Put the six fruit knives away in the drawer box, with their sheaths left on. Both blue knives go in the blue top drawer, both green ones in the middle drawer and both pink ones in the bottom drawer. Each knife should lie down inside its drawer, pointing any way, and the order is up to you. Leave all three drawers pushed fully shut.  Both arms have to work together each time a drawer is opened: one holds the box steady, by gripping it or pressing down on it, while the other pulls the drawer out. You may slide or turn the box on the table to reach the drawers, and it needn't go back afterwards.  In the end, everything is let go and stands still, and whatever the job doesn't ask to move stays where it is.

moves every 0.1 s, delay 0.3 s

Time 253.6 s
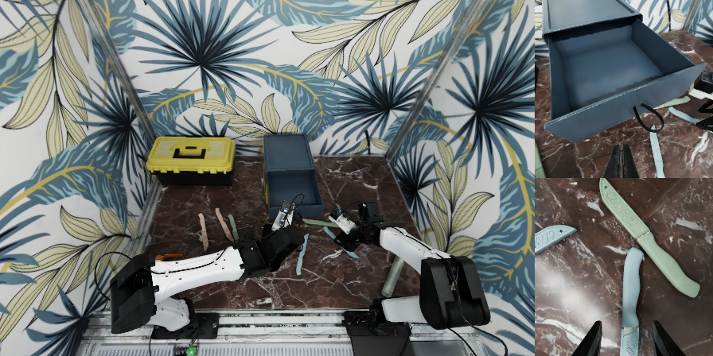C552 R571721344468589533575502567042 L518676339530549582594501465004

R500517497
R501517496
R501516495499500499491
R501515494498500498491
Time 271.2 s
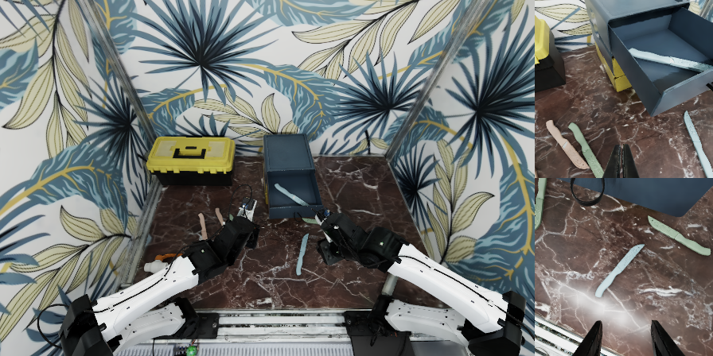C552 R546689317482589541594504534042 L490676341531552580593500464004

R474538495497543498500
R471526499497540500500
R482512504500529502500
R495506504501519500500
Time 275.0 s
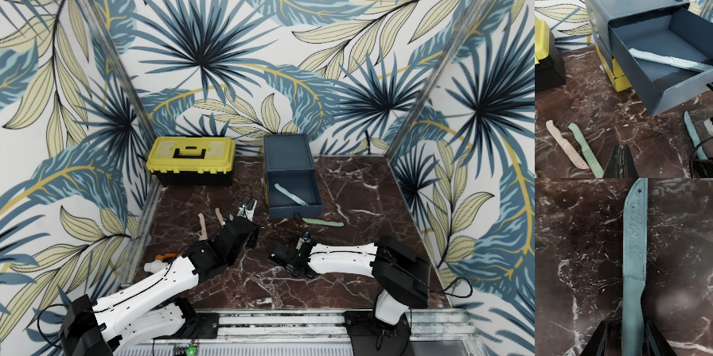C552 R532727322509592537596501472033 L490676341531552580593500464004

R503505497
R503502498499500499491 L499499500
R502499499498500499491 L497499500500502500500
R501499500498500499485 L496498501499504499500
R500498500499500500490 L495497500499507498500
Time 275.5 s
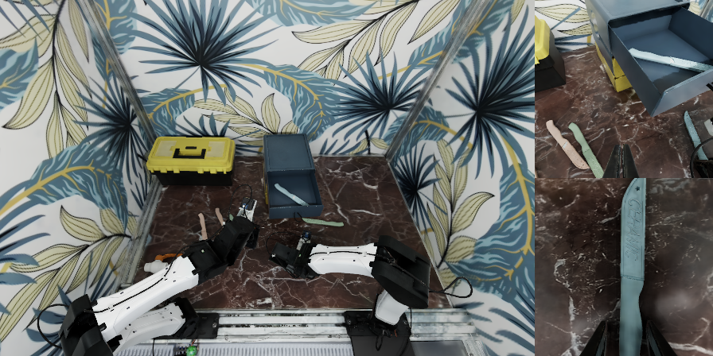C552 R532727321510592537596501472030 L490676341531552580593500464004

R500498499499500500488 L498495498500510497500
R499498499499500500491 L501495497500512497500
R500497500499500500484 L506495496500513497500
R501496500499500500484 L509494497500513497500
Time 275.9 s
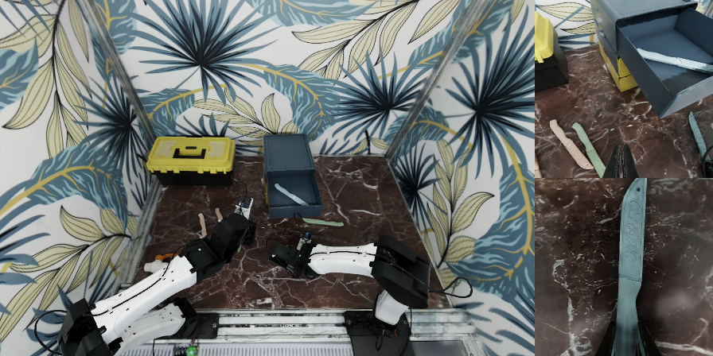C552 R532727321510592537596501472017 L487676343531552579593499464004

R503490499499500500484 L513494496500512497500
R505484498 L516493496501511497500
R508472496 L522493496501509497500
R509461497 L527493497501507498500
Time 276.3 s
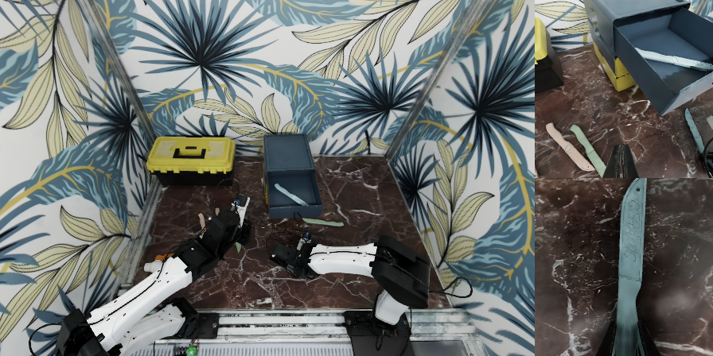C552 R533727321510592537596500472017 L486676343538553576590496457004

R517448502501501504490 L537494498502503499500
R525441507502502504490 L544489498503500498500
R535435513503502504490 L551484500505494498500
R539431516504501503490 L552483502506489497500
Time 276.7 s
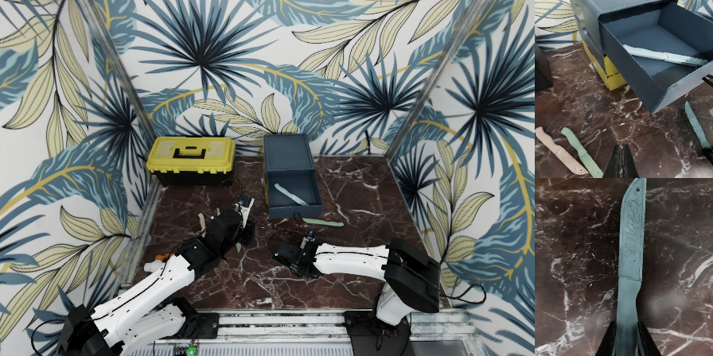C552 R536718321510592537596501472017 L492679342541556572588497452004

R539429520504497503490 L551484504507485497500
R537428523504493503490 L547486504507483497500
R529431526503486502490 L528485506507486496500
R521433528502479502490 L511484505505489496500
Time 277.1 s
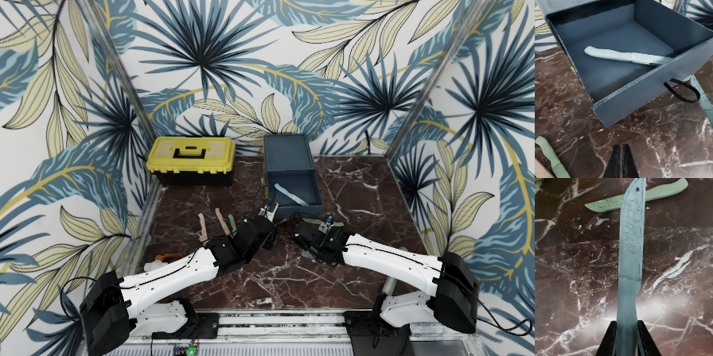C552 R548697327507591542594508466017 L510680340538556574589502454004

R507440530501469501490 L499485504504493496500
R496446531500462500490 L500485503503496496500
R480460532498453498490 L501488502502498497500
R468470532497446496490 L503489501501499497500
